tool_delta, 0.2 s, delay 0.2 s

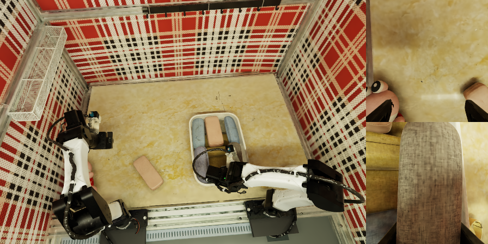R 212 897 292, 28 79 54, 94 -35 3, 61. L -365 808 384, -2 92 39, 100 0 4, 89. Camera 977, -2 86 51, 100 2 0

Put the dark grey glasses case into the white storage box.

R498503502498500501515 L505500499498502501499
